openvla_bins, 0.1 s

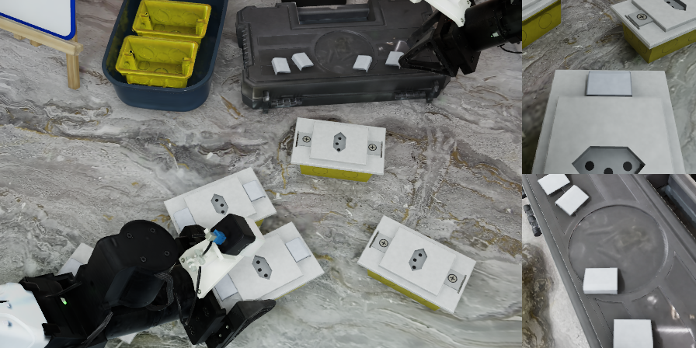R 212 -173 865, -71 16 69, 39 -72 57, 39. L -16 121 726, 76 -7 65, 47 75 -47, 77. Camera 746, 1 -54 -84

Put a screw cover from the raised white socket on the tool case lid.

123 134 121 128 126 125 112 128 122 120 128 128 128 103
